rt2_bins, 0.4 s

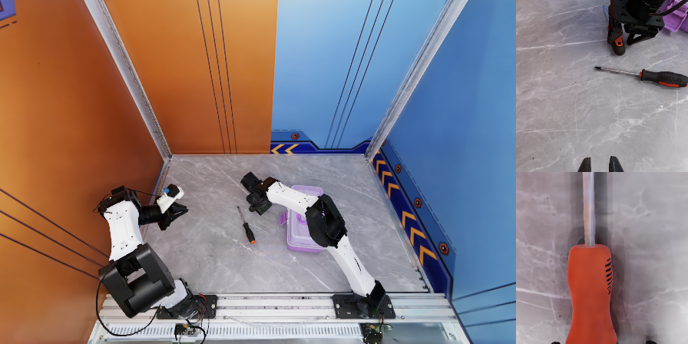R 401 65 24, 30 12 -95, -67 -68 -30, 49. L 268 327 216, 48 -66 -58, -81 -58 -2, 11. Camera -126 57 880, 65 0 -76, 0 -100 0

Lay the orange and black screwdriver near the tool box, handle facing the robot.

0 128 128 121 128 128 128 118 128 128 128 128 128 128 225
